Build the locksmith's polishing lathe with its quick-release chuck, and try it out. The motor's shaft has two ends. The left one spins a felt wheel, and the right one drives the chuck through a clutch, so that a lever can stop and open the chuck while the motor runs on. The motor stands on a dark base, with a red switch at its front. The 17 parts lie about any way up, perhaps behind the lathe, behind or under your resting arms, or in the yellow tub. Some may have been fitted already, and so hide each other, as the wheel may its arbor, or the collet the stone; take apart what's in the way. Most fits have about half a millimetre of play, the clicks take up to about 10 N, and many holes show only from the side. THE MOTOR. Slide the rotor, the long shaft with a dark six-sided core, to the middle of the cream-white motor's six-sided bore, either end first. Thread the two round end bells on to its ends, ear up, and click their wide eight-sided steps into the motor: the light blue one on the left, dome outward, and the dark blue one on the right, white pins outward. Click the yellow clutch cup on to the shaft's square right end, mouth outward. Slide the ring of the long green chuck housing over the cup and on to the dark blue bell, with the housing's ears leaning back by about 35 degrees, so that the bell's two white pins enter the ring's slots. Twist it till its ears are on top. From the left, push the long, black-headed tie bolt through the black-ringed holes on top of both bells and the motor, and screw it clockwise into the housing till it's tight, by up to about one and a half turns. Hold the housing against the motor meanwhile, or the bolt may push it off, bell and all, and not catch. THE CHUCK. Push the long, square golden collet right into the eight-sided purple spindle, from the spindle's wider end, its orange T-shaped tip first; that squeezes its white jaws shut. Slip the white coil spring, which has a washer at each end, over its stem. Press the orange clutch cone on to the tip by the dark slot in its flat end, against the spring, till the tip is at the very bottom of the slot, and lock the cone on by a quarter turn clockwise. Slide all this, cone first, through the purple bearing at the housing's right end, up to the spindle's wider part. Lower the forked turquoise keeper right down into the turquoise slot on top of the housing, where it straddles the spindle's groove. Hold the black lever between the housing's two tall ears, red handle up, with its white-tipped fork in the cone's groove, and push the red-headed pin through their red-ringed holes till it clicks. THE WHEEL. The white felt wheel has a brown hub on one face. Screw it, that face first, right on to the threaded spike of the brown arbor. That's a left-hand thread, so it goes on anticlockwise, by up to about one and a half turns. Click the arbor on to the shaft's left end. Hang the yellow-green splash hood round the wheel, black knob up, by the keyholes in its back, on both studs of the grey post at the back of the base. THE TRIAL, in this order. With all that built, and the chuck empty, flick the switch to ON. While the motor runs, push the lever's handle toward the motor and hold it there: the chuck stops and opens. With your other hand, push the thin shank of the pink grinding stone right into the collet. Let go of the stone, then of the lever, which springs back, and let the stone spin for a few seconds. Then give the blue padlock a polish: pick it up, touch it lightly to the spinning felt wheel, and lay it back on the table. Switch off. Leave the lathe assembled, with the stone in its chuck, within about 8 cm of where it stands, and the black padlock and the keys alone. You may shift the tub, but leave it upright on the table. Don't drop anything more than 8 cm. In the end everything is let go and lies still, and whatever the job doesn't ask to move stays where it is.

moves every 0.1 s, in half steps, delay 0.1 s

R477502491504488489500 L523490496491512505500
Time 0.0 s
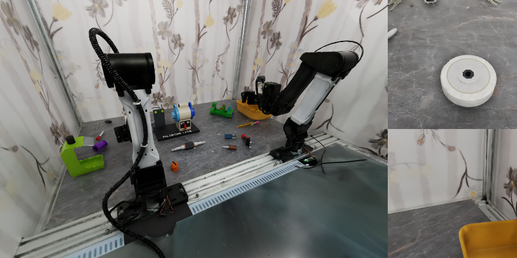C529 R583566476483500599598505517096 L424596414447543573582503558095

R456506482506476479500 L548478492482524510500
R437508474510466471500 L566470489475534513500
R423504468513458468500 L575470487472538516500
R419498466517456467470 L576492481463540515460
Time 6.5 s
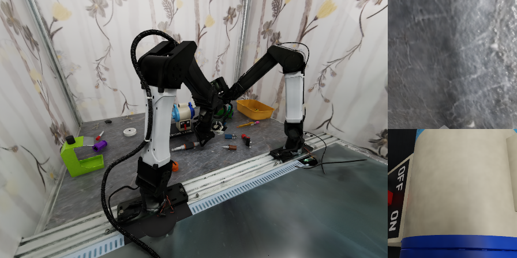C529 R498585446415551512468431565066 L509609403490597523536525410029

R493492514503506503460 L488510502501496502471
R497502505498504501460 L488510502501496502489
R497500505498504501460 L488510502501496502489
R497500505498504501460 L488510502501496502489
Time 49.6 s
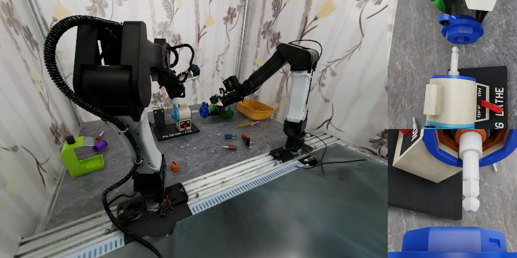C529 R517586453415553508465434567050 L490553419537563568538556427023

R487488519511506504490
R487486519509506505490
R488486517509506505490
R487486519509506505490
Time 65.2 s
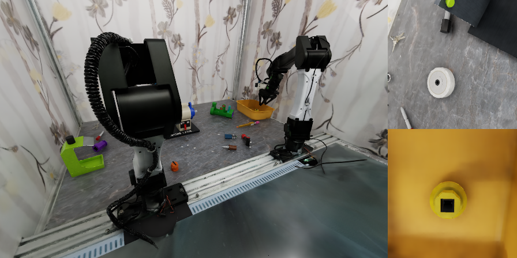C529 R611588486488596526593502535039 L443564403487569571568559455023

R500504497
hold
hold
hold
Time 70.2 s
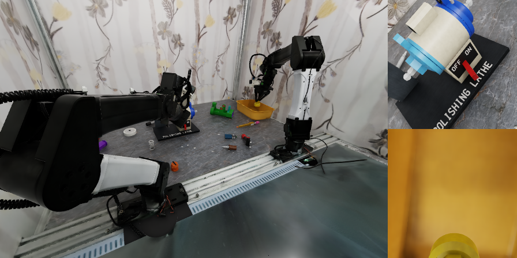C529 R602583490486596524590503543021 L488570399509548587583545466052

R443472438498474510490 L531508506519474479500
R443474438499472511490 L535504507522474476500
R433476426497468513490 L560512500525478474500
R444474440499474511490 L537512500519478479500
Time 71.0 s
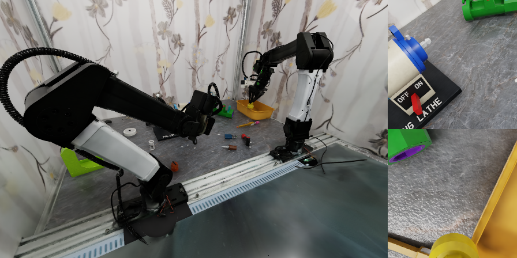C529 R583580472475596514575510565021 L513575398513531594591533476052

R447476437497474513490 L533498499525478474500
R446478433496474514490 L537494498527478470500
R436480420493470514490 L556504495527480470500
R446478435495476512490 L537500495522482476500
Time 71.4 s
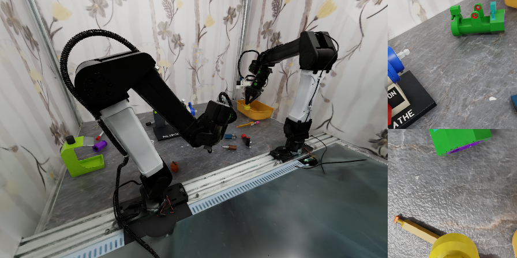C529 R576579465471595510568513572021 L522577398512523597594527481052

R449478436495476512490 L527482519522482474500
R447480430495474512490 L523474540523482471500
R436478418493470514490 L531488552519484476500
R451478434493476514490 L518498537514486486500
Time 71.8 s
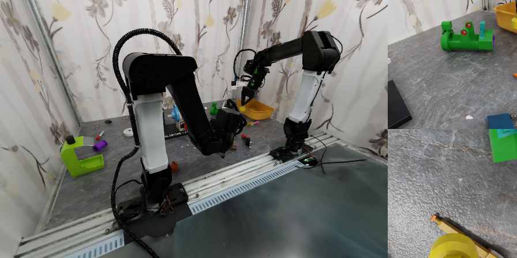C529 R566577455467594503556517581021 L532577402511512599598517487052

R452478436493478514490 L501494517511490491500
R451480432493476514490 L490492503506492495500
R438480416492470515490 L484498500503492500500
R452478433493478514490 L484508500501492504500
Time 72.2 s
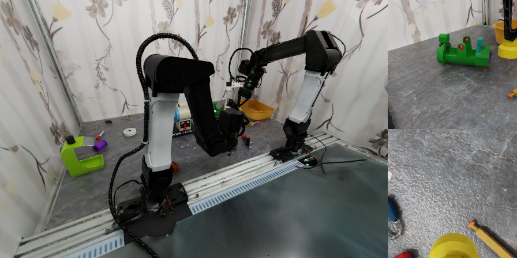C529 R559576448464593498546520587021 L534575405510507599599512489052

R455478436492480512490 L484508500499492506500
R452478433492478512490 L484510500499492506500
R441476419490474513490 L486512499498492507500
R456478435490480513490 L489512499499494506500
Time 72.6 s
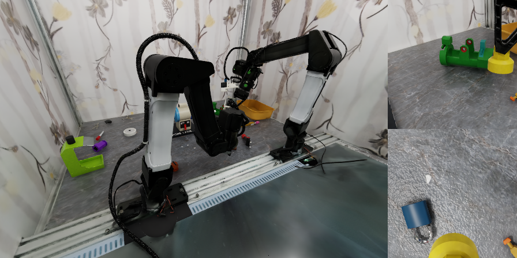C529 R550575438462592490531523592021 L533575405508506599599512491052

R456476438490482513490 L493512498498496504500
R452474436492480515490 L496510498
R442472424492474515490 L497506497
R452472439492480515490 L499504498
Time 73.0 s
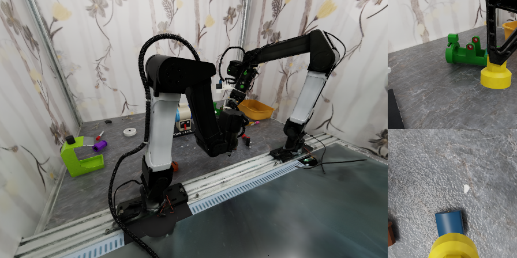C529 R543575428461590482519527594021 L532576405506507600599513493052

R456472453493484514490 L500504497
R459472464494488515490 L500504497
R456472463494486515490 L500504497
R460472468493488514490
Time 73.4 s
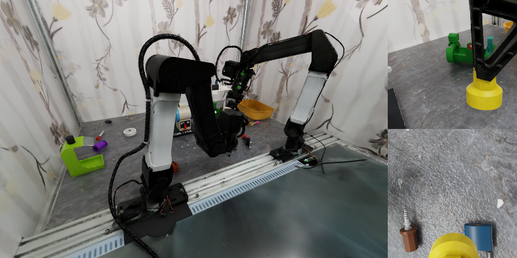C529 R538574421461589477511529595021 L532576405506507600599513493052

R464474473495490512490
R468474477495492512490
R472476479496492511490
R473476481496492511490
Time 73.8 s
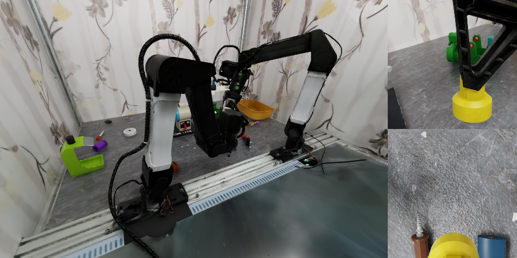C529 R535573418461588475507530595021 L532576405506507600599514493052

R473476481495492509490
R473476481493492511490
R479476484493494511490
R483478486495496509490
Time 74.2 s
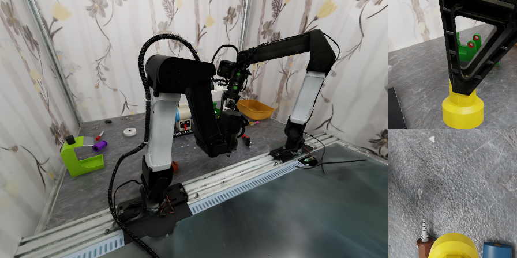C529 R532573416461588473504531595021 L532576405506507600599514493052

R485478489495496509490
R487478490495498509490
R488478492496498508490
R486478493496498508490
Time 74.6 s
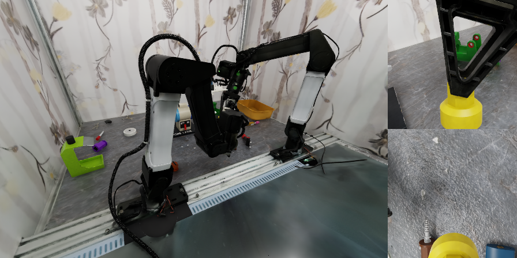C529 R532573416460588472503531595021 L532576405506507600599514493052

R489480493496498508490
R494486492497498505490
R498494494
R500496497
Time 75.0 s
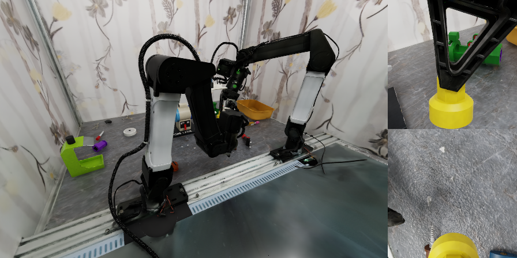C529 R531571415458586471502533594021 L532576405506507600599514493052

hold
hold
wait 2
L499500521504500499500
L501502538506500498500
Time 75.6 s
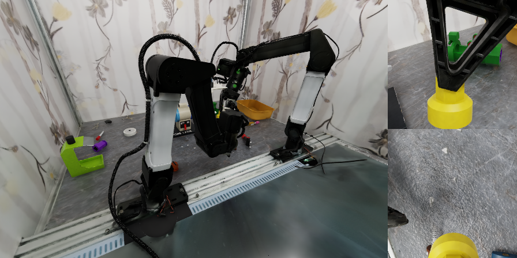C529 R530570415458586470501533594021 L532576405506507600599514493052

L501502548507500496500
L508494540509502495500
L515484534508504494500
L517480530508504494500
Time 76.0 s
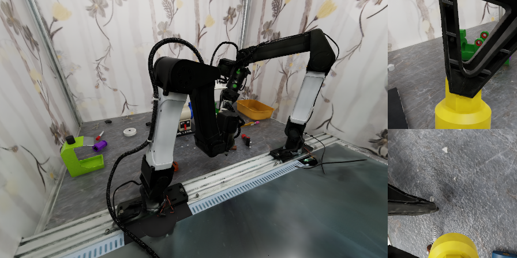C529 R531570415458586470501533594021 L530579411504507600599514495052

L514484530506504495500
L513490528506504498500
L512494524
L512490524
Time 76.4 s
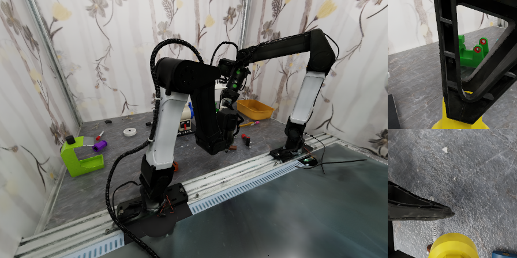C529 R531570415458586470501533594021 L531578414504506600599513495052

L512488524506502498500
L512488524
L513490518
L510492512
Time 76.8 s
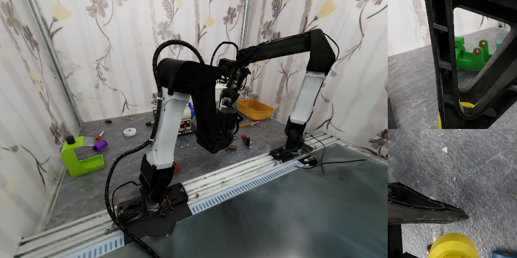C529 R531570415458586470501533594021 L531578417504505600599513495052

L509490508
L508490509
L508490509
L508490509
L506492508503502497460
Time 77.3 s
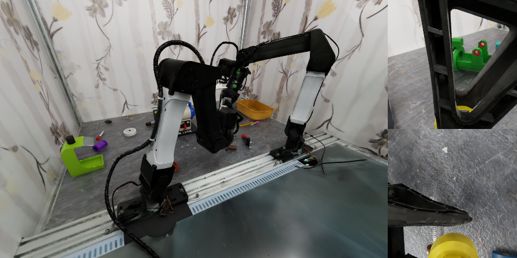C529 R531570415458586470501533594021 L532578417505505600599513495052

L505494503502502499460
L501496502502502499464
L501496502502500499464
L501498502500500500464
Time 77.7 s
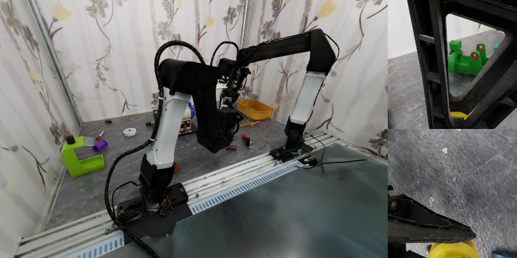C529 R530570415457586471501533594021 L532577418505504600599513494036

hold
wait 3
R500502500500500500514
R500502500500500500511
R500502500500500500510
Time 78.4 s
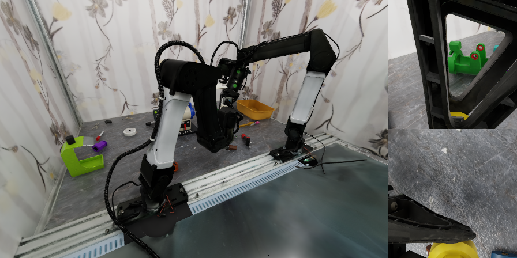C529 R531570415457586471501533594027 L532577418505504600599512494036

hold
L497506497
L497504497
R516480513503502500500 L494506508502496490490
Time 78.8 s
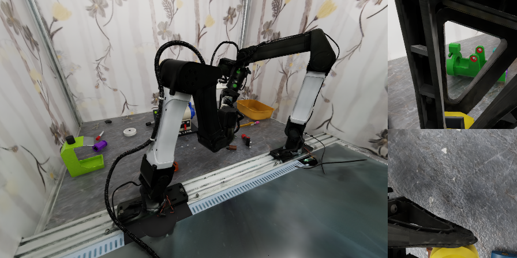C529 R531570415457586471501533594032 L533577418505503600599512494036

R530458527506502501500 L490508516506492482490
R541438536508504501500 L489508525508490472490
R542462553522506498500 L487504534512486461490
R544498559533508493500 L486494540517484452490
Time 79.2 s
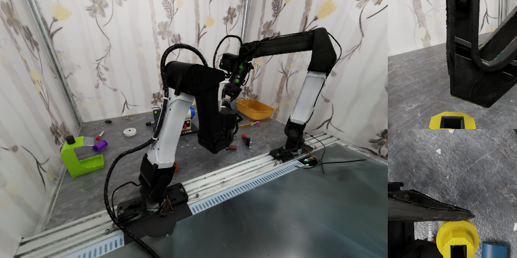C529 R533564419455586475503530595032 L532579421503503600600507497036

R544534568539512488500 L481492549518478443490
R541552578544516487500 L475494552515474443490
R536558587548518489532 L474496550514474442490
R530554595552518493532 L473498546515474443490
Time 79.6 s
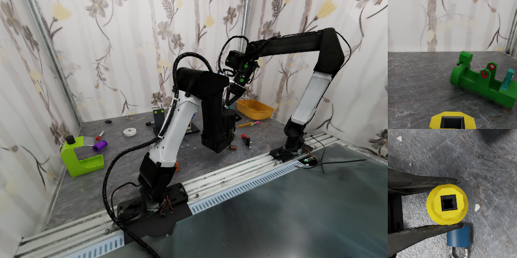C529 R541568428459591494510511599047 L530579430492496600598481508036

R526548600556518495517 L475506542515476443490
R523542603557518497500 L475510539516476445490
R522540604557518497500 L477512538518476446490
R523536606558518498500 L475512536518476446490
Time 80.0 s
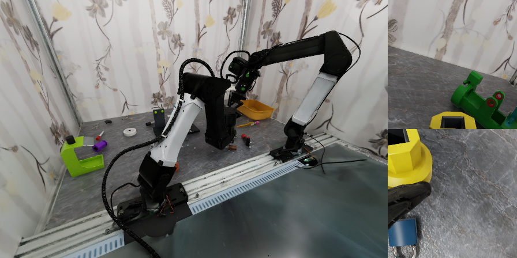C529 R545575438462591515517491598063 L528579437480493598590458515036

R524534607560520497500 L475512536518476446490
R524530607561520498500 L474512535518478446490
R523524609561520498500 L476514533519478448490
R524522610562520500500 L477520529519480451490
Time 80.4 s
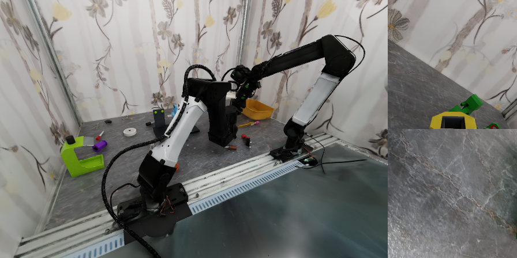C529 R551585450468586541524466591063 L525578445466490594571432518036

R523518611562520500500 L481524527520482452490
R521518610562520500500 L481524524521484451490
R523520609562522500500 L481522527521484451490
R523516606562522500500 L480520529519482451490
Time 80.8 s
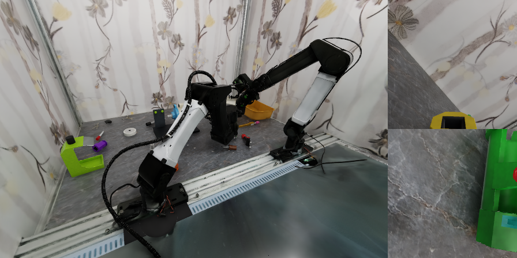C529 R555592461473576559528447580063 L524579449458489590553417515036

R516496585552518503500 L484518521512486464490
R507476562539512506500 L485524523509486467490
R500462544530508508500 L485534528507484465490
R502470530521508506500 L484536537508482460490
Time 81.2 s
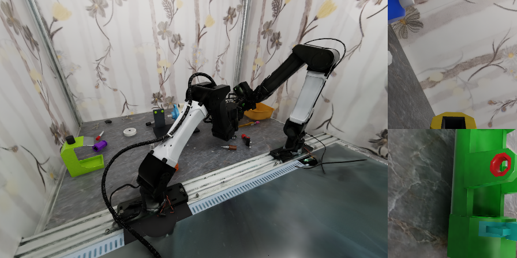C529 R556594470476563574531433567063 L522578454449491585530405507036

R507484520514508504500 L482538538507482458490
R510490515510508502500 L485540526501486470490
R509496511508506501500 L481540511499488480490
R506500508504504499500 L477536501497490487490
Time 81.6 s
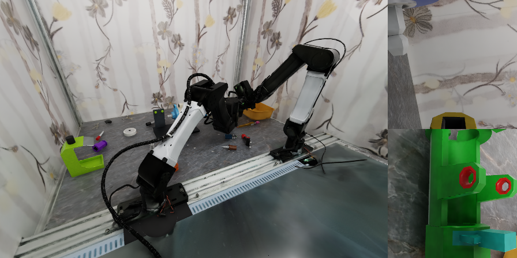C529 R557592472477559578533430563063 L519580460442496582510401503036

R503502503 L475528498497492490490
L472520497498492491490
L473512496498492491490
L474504493501492492490
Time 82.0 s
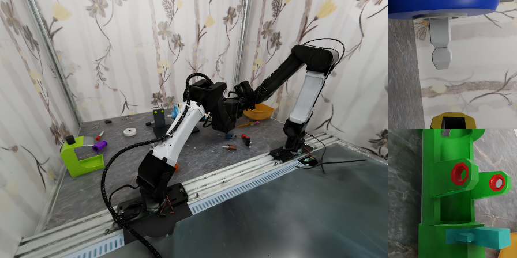C529 R557592473478558579534429562063 L517584460441499580505400503036

L476498494501494492490
L481490493501494494490
L486484493501496494490
L491480495
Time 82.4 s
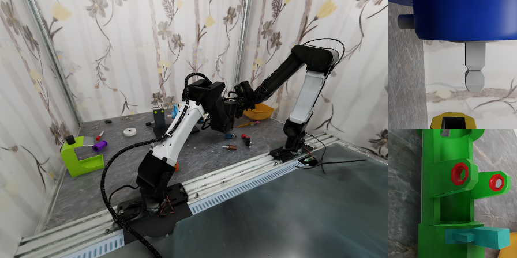C529 R557592473478558579534429562063 L514586460439502579501400503036

L492482494
L492484494
L492484494
L495484494
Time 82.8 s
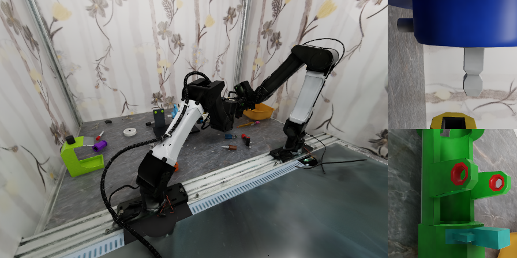C529 R557592473478558579534429562063 L514585460439502579500400503036

L496488495
L497496497
L497504497
L497504497
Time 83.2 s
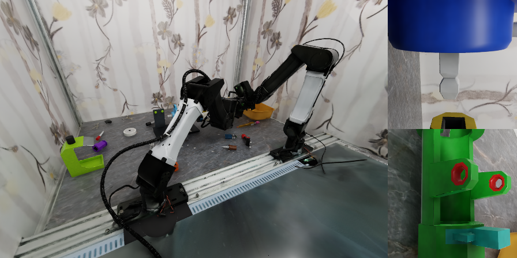C529 R557592473478558579534429562063 L513583460439502579500400503036

L499504498
hold
hold
hold
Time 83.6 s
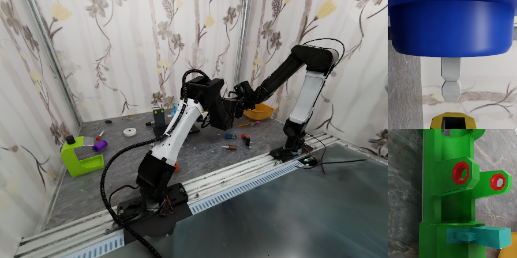C529 R557592473478558579533429562063 L513583459438502579500400503036

hold
L500502500501500502490
L497500500504500502490
hold
L496506498
L489514496
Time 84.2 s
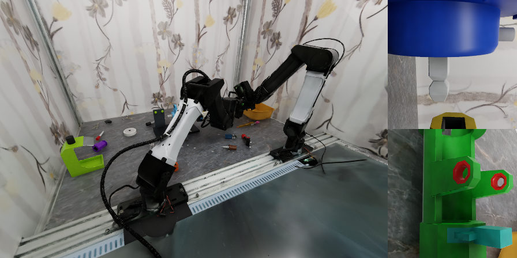C529 R557592473478558578533429562063 L513581459438501579499400500036

L485516494
L482516494
L482508494
L485502494
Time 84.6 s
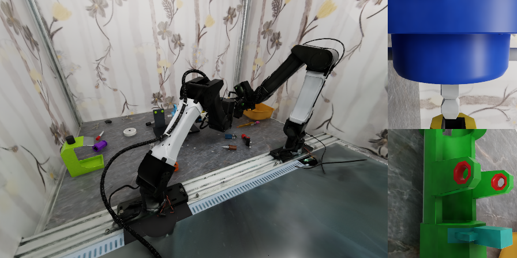C529 R557592473478558578533429562063 L510584458437501578501400502036

L486496496
L485494494
L478496492
L472498492
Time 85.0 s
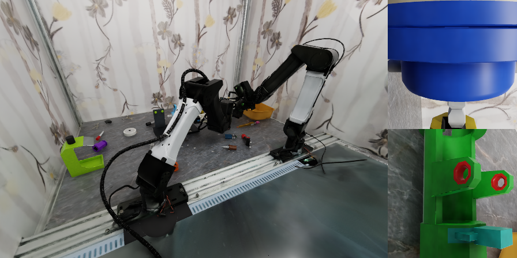C529 R557592473478558578533429562063 L510584457439501579500400501036

L472500492498496501490
L472502492497494503490
L482502494
L489502496
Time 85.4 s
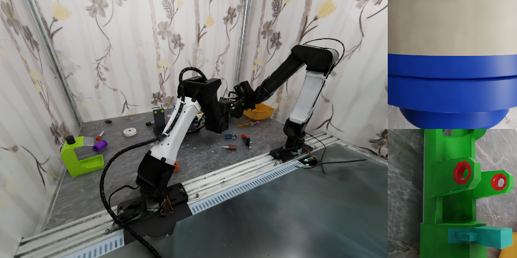C529 R557592473478558578533429562063 L507584457439501579500400501036

L489502496
L489502496
L489502496
L489502496
L489502496
L490502498
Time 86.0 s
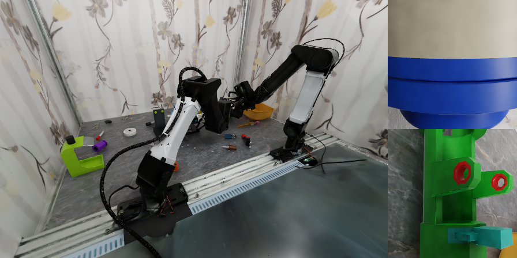C529 R557592473478558578533429562063 L507584457439501579500400502036

L490502498
L490502498
L490502498
L490502498
L493500498
L493500498
L493502498
L493502498
L497500500
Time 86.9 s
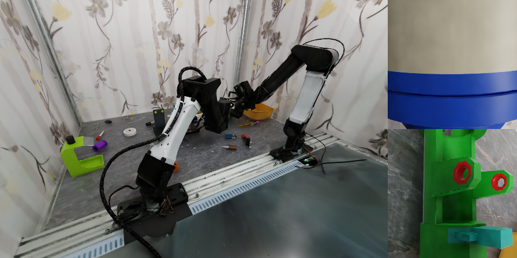C529 R557592473478558578533429562063 L506584456438501578501400502036

L500500500500500500490
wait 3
L486502496498494501490
L475504492498488501490
L467504488498486501490
L467504488497484503490
L462506485497482503490
L456506485497478503490
